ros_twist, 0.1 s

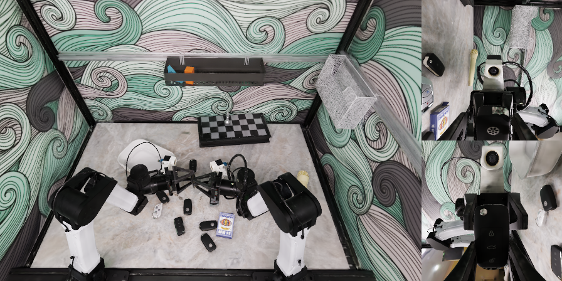R 296 -12 152, 19 98 -2, -3 -1 -100, 32. L 321 11 148, 25 -97 -2, 3 -1 100, 50. Camera -127 -63 887, 65 0 -76, 1 -100 0

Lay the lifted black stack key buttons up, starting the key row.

right_twist: {linear: {x: 0.041, y: -0.046, z: -0.007}, angular: {x: -0.17, y: -0.07, z: -0.10}}
right_gripper: {position: 0.000}
left_twist: {linear: {x: -0.025, y: 0.065, z: -0.023}, angular: {x: 0.15, y: 0.01, z: 0.09}}
left_gripper: {position: 0.050}
